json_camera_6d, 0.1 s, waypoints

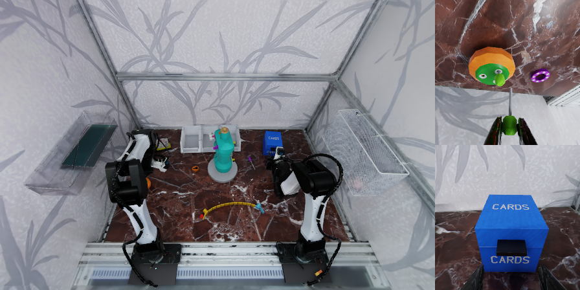R 322 56 998, 11 -67 74, 99 9 -7, 51. L -365 150 858, -36 76 54, 37 65 -66, 12. Camera 887, 1 -63 -77
{"right": {"position": [0.322, 0.056, 0.998], "rotation": [0.019, -0.741, -0.671, 0.994, 0.087, -0.068], "gripper": 0.051}, "left": {"position": [-0.365, 0.150, 0.858], "rotation": [0.856, 0.037, 0.516, 0.372, 0.651, -0.662], "gripper": 0.012}}

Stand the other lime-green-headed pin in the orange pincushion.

{"right": {"position": [0.322, 0.056, 0.998], "rotation": [0.019, -0.743, -0.669, 0.994, 0.089, -0.071], "gripper": 0.052}, "left": {"position": [-0.401, 0.149, 0.851], "rotation": [0.762, 0.145, 0.631, 0.348, 0.730, -0.588], "gripper": 0.005}}
